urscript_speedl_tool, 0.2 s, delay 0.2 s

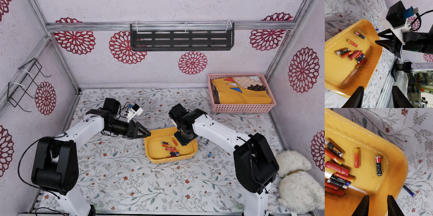R 94 786 458, 5 95 30, 81 -22 54, 26. L -90 715 433, 89 46 -4, 41 -83 -39, 42. Camera 882, -2 78 63, 100 3 0

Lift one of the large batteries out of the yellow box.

speedl(in_tool([-0.010, 0.000, 0.031, 0.03, 0.01, 0.02]), a=5) # right
rq_move(184) # right
speedl(in_tool([0.000, 0.000, 0.000, 0.00, 0.00, 0.00]), a=5) # left
rq_move(129) # left
